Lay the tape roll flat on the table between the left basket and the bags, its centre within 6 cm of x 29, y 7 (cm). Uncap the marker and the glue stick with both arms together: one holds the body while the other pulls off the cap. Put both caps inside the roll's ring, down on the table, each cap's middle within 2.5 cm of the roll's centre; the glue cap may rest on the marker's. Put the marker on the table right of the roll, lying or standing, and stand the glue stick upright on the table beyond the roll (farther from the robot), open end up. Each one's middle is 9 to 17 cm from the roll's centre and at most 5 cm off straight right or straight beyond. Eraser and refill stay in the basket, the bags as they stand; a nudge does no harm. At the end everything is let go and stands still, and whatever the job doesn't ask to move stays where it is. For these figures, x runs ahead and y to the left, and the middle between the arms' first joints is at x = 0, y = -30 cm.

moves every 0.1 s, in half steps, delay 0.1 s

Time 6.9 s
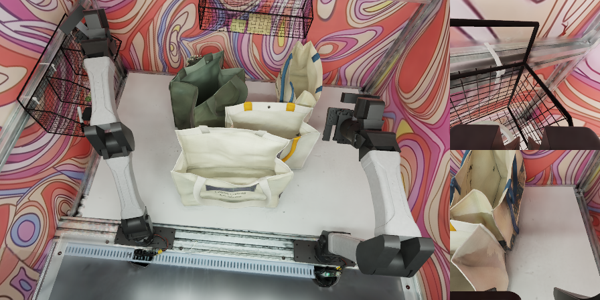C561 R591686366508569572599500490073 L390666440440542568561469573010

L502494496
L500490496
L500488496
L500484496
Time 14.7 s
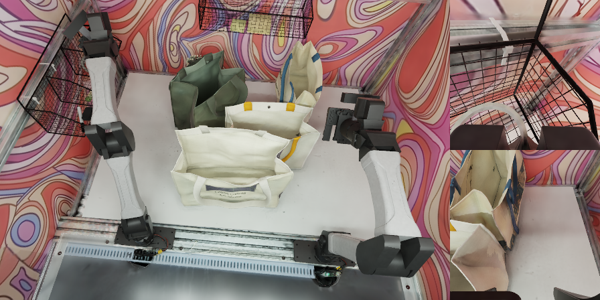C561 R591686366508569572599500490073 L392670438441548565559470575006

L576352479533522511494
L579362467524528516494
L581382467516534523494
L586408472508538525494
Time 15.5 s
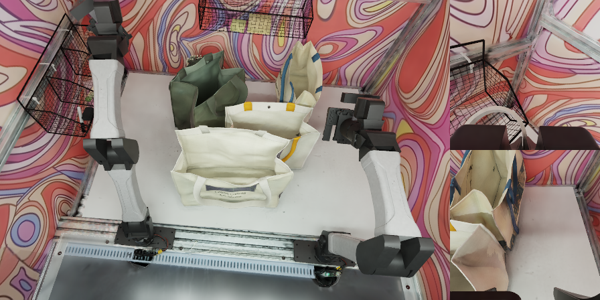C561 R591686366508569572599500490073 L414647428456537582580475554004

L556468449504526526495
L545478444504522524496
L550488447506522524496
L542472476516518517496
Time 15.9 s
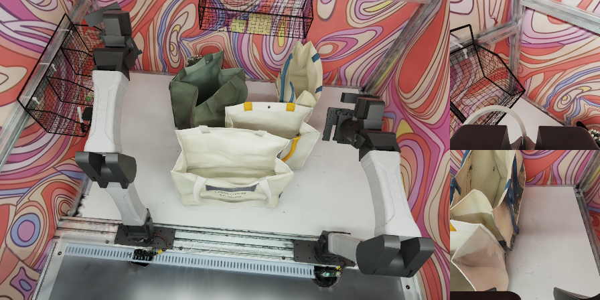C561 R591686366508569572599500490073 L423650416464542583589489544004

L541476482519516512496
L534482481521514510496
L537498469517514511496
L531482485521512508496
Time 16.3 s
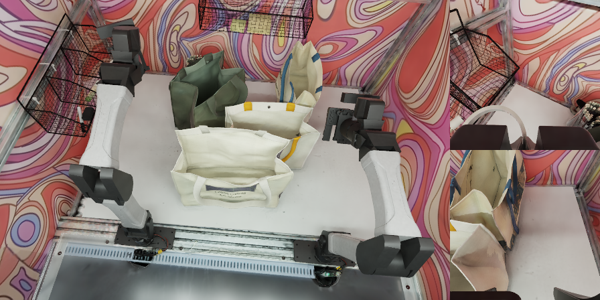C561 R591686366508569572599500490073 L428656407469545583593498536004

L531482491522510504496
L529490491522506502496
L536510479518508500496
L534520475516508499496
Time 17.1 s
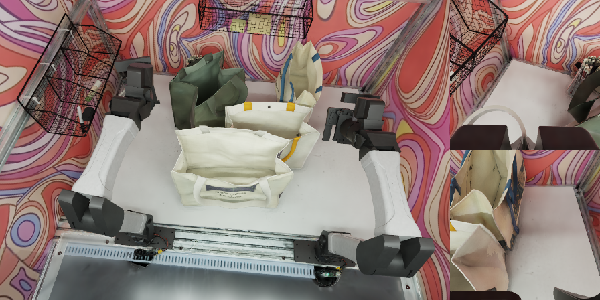C561 R591686366508569572599500490073 L435673390474552581596505527004

L510536497519512484496
L506534501520514482496
L502534504520514482496
L502534504522514482496
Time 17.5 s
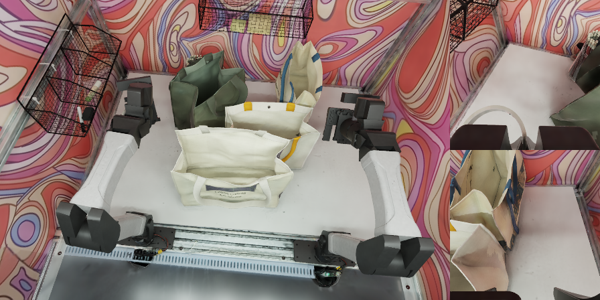C561 R591686366508569572599500490073 L434687383479557579597502524004

L510508517525514486496
L510508517523514486496
L508512517523514486496
L501530506521514484496
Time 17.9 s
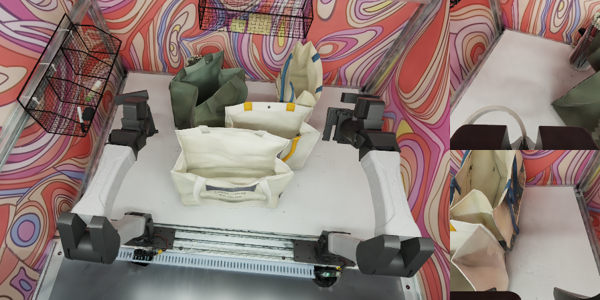C561 R591686366508569572599500490073 L433697378485560579598497521004

L498544500519516484496
L500542502519518484496
L502538504521520486496
L503536508523520486496
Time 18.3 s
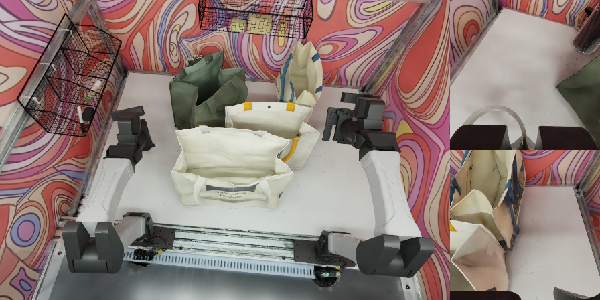C561 R591686366508569572599500490073 L430710371492565576598491518004

L503536510523520486496
L501536512523518488496
L504538520523518490496
L505534530526516494496
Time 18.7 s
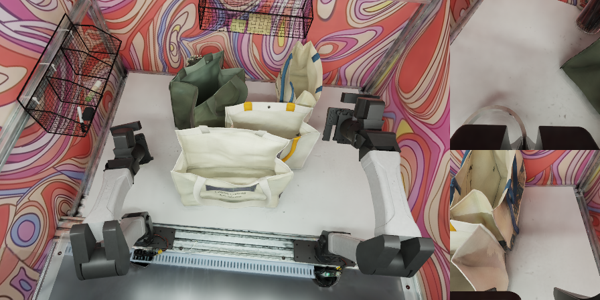C561 R591686366508569572599500490073 L429723365500568573598484515004

L505528538526516496496
L502512544526512498496
L500504546526510500496
L498500546528508501496
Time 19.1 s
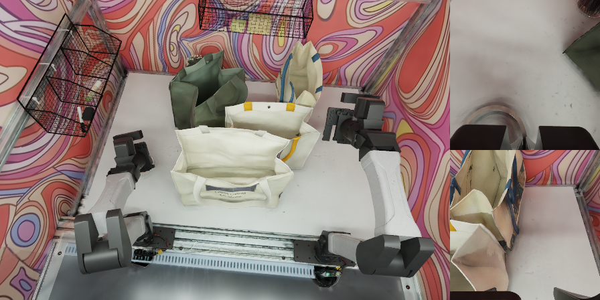C561 R591686366508569572599500490073 L430733363507569572597480511004

L498502544526506502496
L497504536522506502496
L499502532520504500496
L499502530518504500496
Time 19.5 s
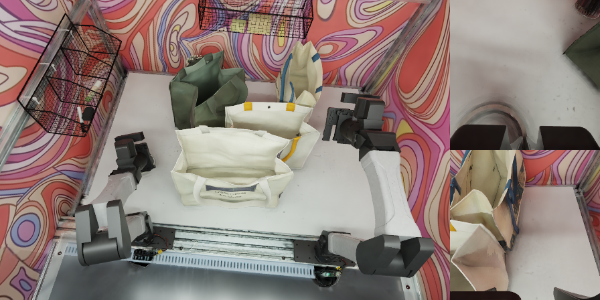C561 R591686366508569572599500490073 L430736366508566575598480508004

L498498526518504500496
L500502524516504501496
L500504522516502501496
L500508520514502499496
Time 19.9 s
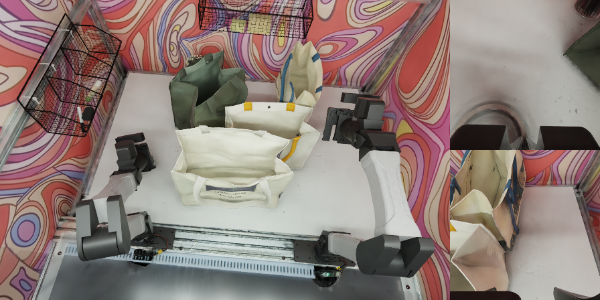C561 R591686366508569572599500490073 L430737367508564576598480507004

L500502520514502499496
L501500516512502499495
L501500512510502499495
L501500512510502499495
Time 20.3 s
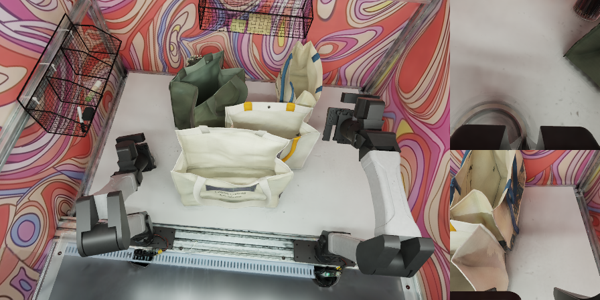C561 R591686366508569572599500490073 L430738368508563577598480506004

L501500512508502499495
L501500512508502499495
L501500510508502499495
L499500506
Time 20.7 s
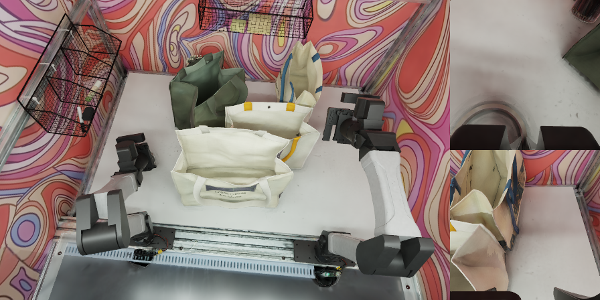C561 R591686366508569572599500490073 L430738369509561579598480505004

hold
hold
hold
hold
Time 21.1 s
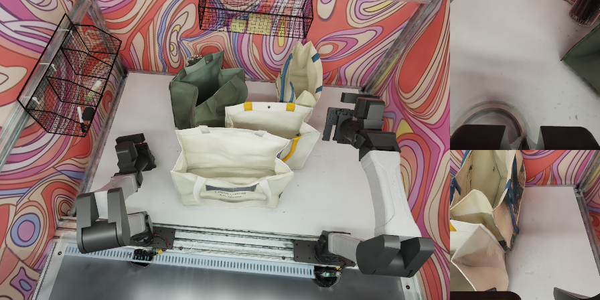C561 R591686366508569572599500490073 L430738369509559580598479504004

hold
L500500500498500500517
L500500500498500500517
L500500500498498500516
L498496502
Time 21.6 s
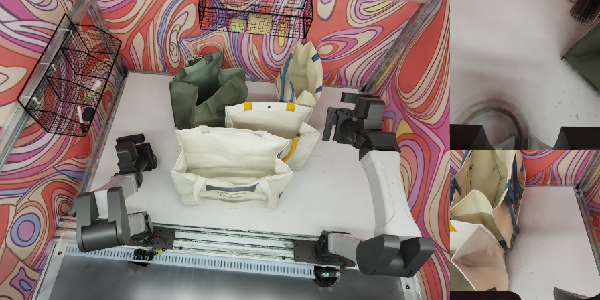C561 R591686366508569572599500490073 L430739369510560579598479504023

L498492504
L498492504
L498492504
L499490506
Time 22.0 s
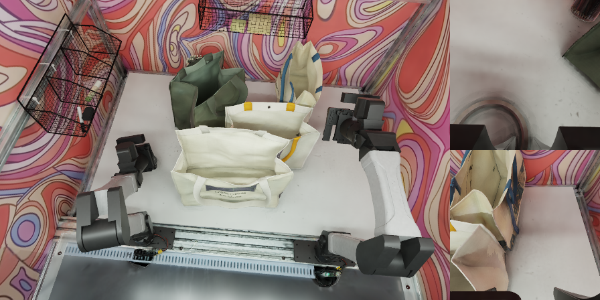C561 R591686366508569572599500490073 L430739368510561579598479505022

L499492506
L499490506
L499490506
L499492506
L499492506
L501494506
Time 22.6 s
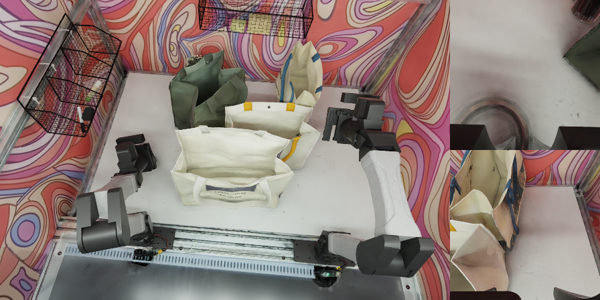C561 R591686366508569572599500490073 L430739368509561579598479505022

L501494506
L501494506
L501494506
L500494504
L500496504
L500498502
hold
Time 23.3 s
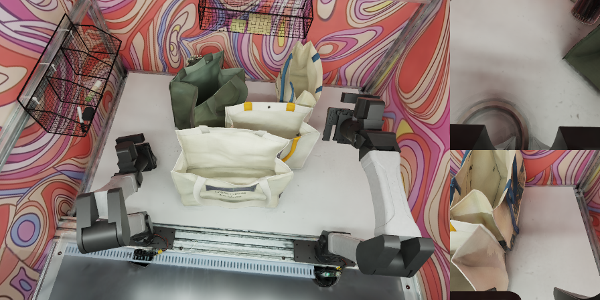C561 R591686366508569572599500490073 L430738369509561579598479505022

hold
L500486502
L500472502
L500440500502498502506
L499420492498496504506
L498404480495488507510
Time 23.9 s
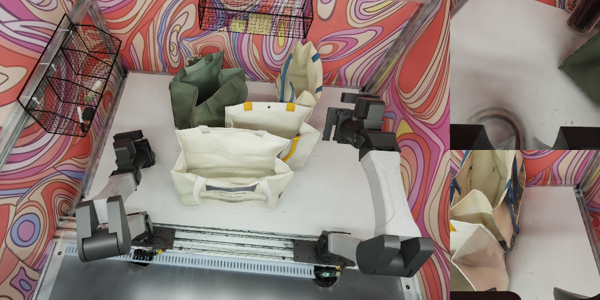C561 R591686366508569572599500490073 L429731371508557582598480505026

L497402470487482507505
L494408458481476508508
L488414451477472508500
L481418447475470510500
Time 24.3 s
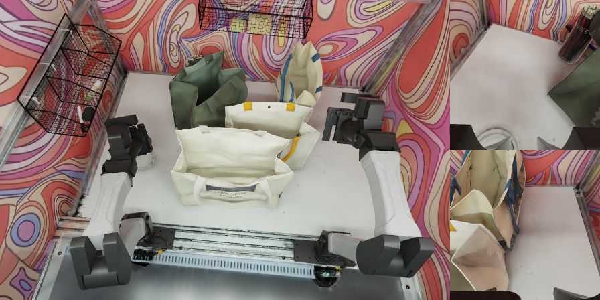C561 R591686366508569572599500490073 L429706372500551586598484510035

L477418446473468510500
L473416448475468510500
L469416451475468510500
L466422453475468508500
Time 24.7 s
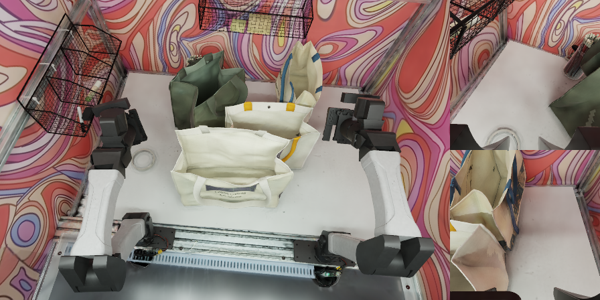C561 R591686366508569572599500490073 L427683368486551585597488523037

L464426455473468508500
L452430458473470508500
L440432461475472510500
L427442466477474510500
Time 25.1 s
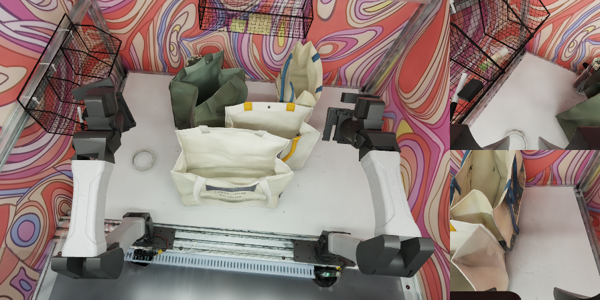C561 R591686366508569572599500490073 L422663365473552581593492537037

L415448467477474510500
L431470474477482508500
L450488480477490508500
L477514486476500504500
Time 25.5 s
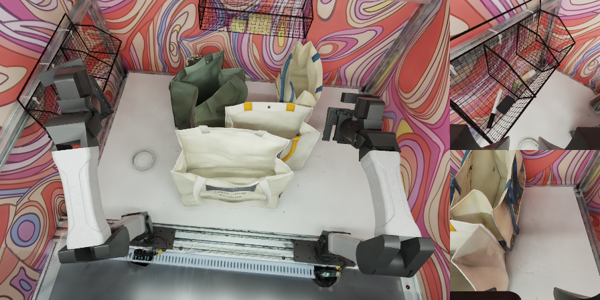C561 R591686366508569572599500490073 L411648361459551576586495550037

L489528491478502502500
L496530496480504502500
L498528500484504501500
L496524502486504501500
